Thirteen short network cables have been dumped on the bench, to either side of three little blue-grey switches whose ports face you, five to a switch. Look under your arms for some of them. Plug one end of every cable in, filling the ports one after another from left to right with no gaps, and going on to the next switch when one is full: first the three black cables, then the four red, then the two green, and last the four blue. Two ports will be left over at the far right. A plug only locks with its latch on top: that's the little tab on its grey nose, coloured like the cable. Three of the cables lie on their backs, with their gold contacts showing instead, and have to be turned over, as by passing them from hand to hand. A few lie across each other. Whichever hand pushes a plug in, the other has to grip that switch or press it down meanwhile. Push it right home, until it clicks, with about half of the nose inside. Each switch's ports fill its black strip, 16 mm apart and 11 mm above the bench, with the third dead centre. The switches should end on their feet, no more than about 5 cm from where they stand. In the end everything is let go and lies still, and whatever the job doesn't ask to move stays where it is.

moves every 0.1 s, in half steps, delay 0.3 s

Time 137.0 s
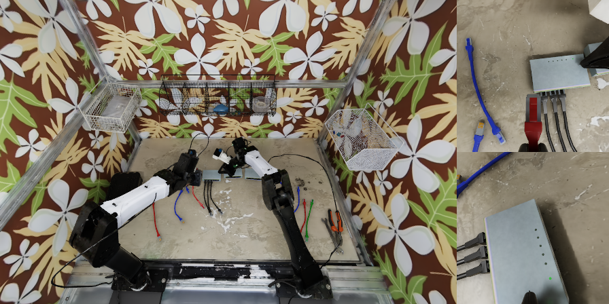C549 R485713394427569502527526593000 L460685372511576564599499485005

R501494502 L541492475507482500495
R501494502 L551496472507482500495
R498494501 L553522475507486500495
R498494501 L537542487507482500495
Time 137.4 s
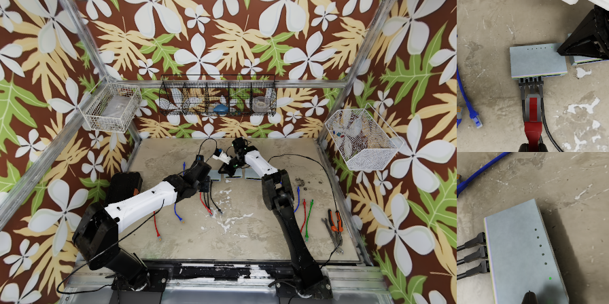C549 R485713394427569502527526593000 L469685364509576564599499488005

R498494501 L516538500507482500495
R501494502 L503548512509484499495
R501494502 L493556520509486499495
R501494502 L490562522509488499495
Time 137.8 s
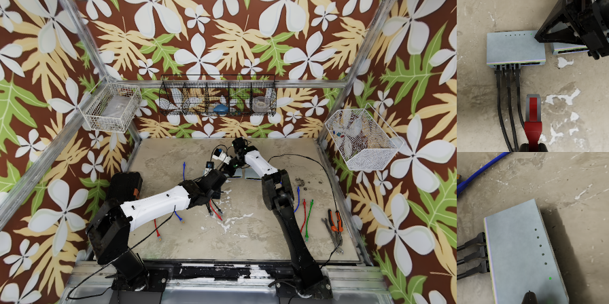C549 R485713394427569502527526593000 L479690359506576564600500492005

R498494501 L492572526507492500495
R498494501 L494572529508494498495
R498494501 L494564534510494497495
R501494502 L495556538508496498495
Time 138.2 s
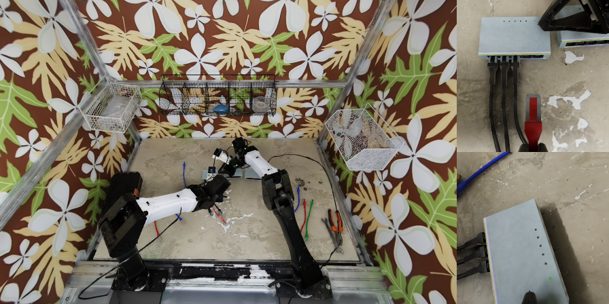C549 R485713394427569502527526593000 L480699360503576565600500496005

R501494502 L499544538506498499495
R501494502 L499536538
R498494501 L500520528
R498494501 L504508530503502498495
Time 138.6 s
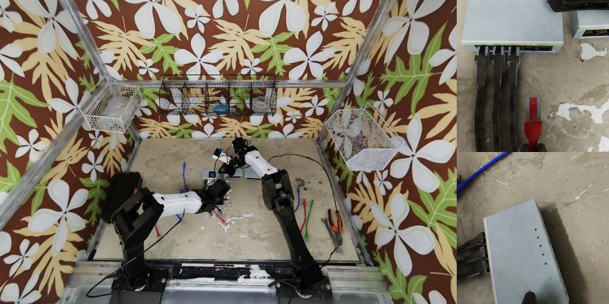C549 R485713394427569502527526593000 L479713364501576564600500499005

R500496500 L507498531501504497495
L505496532
L502496527
L501496521498504501495
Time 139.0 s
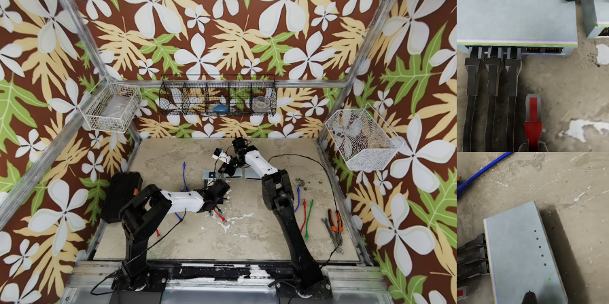C549 R485713394427568502527525593000 L479718367500577564600500500005

L502496515
L501496513
L495500508
L492502507
